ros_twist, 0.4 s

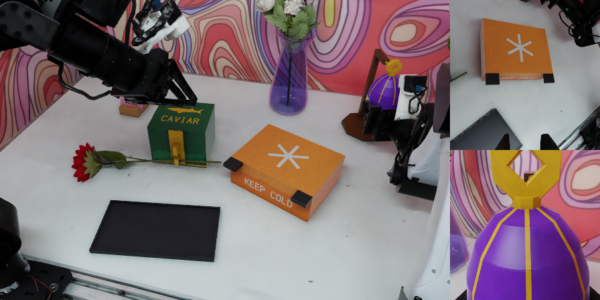R 536 -290 109, 94 33 2, 33 -94 0, 80. L 211 55 262, 46 -59 -66, -44 -80 40, 21. Camera -243 -130 566, 74 20 -64, 26 -97 0

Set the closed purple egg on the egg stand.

right_twist: {linear: {x: 0.001, y: 0.001, z: 0.001}, angular: {x: 0.00, y: 0.00, z: 0.00}}
right_gripper: {position: 0.039}
left_twist: {linear: {x: 0.000, y: 0.000, z: 0.000}, angular: {x: 0.00, y: 0.00, z: 0.00}}
left_gripper: {position: 0.022}
